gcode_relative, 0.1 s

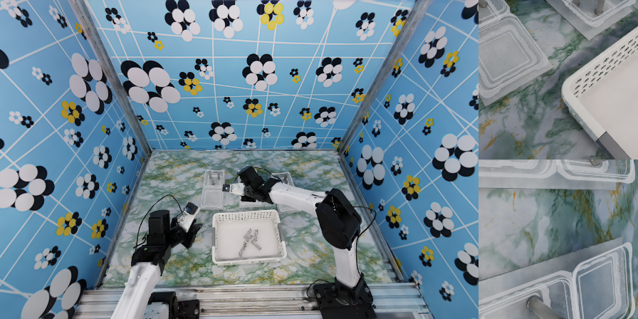R 430 7 96, 59 23 -77, 81 -16 57, 15. L 258 206 141, 59 -53 -61, -65 -76 2, 30. Camera -74 84 878, 66 -7 -75, -10 -99 1

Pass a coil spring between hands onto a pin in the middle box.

T1 G91 G1 X1.6 Y-1.4 Z0.2 A1.1 B0.3 C-1.3 S0.0
T2 G91 G1 X0.0 Y0.0 Z0.0 A0.0 B0.0 C0.0 S28.6
